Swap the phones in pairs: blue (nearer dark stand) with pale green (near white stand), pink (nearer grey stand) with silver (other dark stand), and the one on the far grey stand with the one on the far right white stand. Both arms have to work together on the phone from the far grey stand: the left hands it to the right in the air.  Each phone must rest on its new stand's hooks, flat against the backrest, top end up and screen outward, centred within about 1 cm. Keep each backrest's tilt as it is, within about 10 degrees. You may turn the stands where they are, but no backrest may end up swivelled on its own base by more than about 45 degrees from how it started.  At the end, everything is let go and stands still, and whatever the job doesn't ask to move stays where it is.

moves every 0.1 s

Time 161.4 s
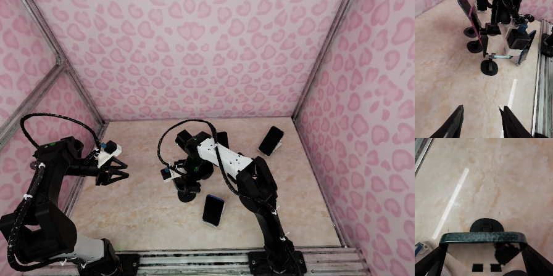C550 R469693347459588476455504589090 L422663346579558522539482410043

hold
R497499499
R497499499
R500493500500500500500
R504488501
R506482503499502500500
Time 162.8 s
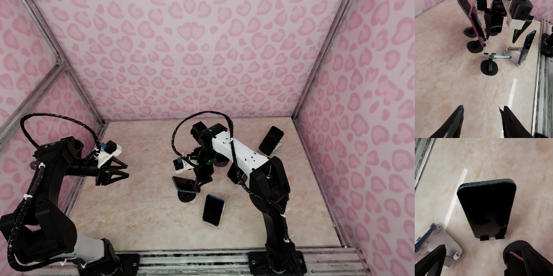C550 R483684351456587479465505594090 L422663346579558522539482410043

R523463501508505516500
R524469499507504515500
R530473496506505515500
R520475498505504512500
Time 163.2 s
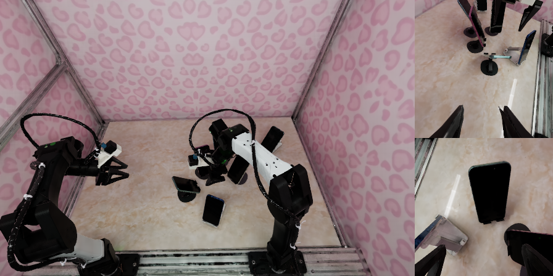C550 R494679351447584487473498596090 L422663346579558522539482410043

R520473498506504514500
R522473496507504515500
R530475492506505515500
R535471494508507516500
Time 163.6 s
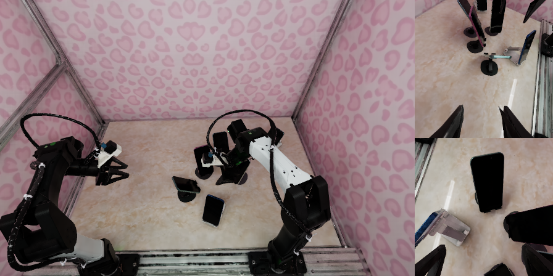C550 R504675350439579495483493598090 L422663346579558522539482410043

R533469493509507517500
R532472491508506517500
R532473490508505517500
R532474490508505517500
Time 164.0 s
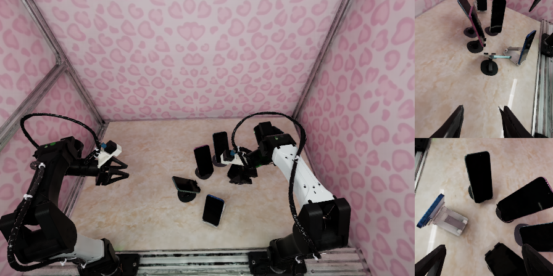C550 R518669349430571508497486599090 L422663346579558522539482410043

R532476487507505516500
R518480488506501513500
R514480487505500512500
R512482487505500512500
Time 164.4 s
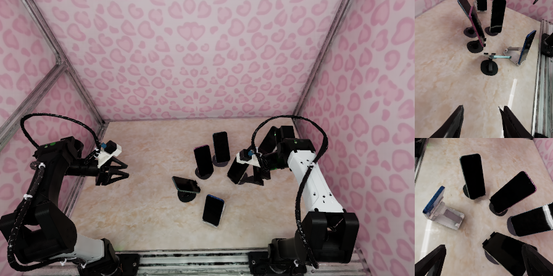C550 R528665349425565516505481598090 L422663346579558522539482410043

R515483487504501512500
R514483487504502511500
R506484488504500510500
R503485489504499509500
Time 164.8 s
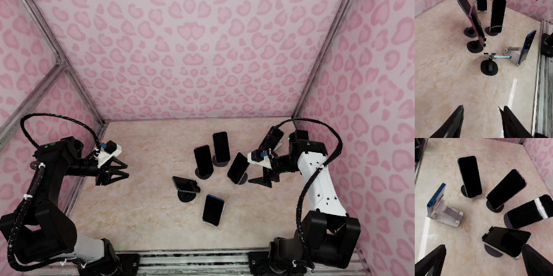C550 R535663347423560521511479597090 L422663346579558522539482410043

R502486490504499508500
R502486491503500508500
R502486492503500508500
R502486492503500508500
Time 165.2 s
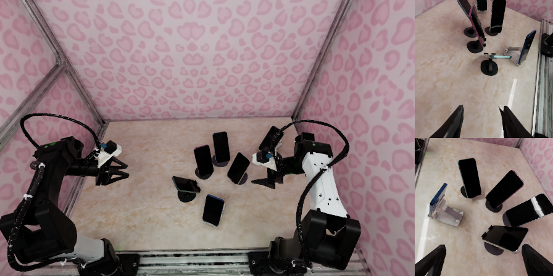C550 R538662346421557523513478597090 L422663346579558522539482410043

R502487493503500507500
R500487494503500507500
R497488495502500506500
R495489496502500506500
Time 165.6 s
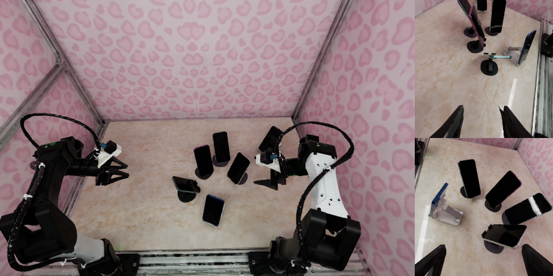C550 R539661345421556524514477596090 L422663346579558522539482410043

R495489496502500506500
R495489497502500505500
R495490497502500505500
R495491497501499504500
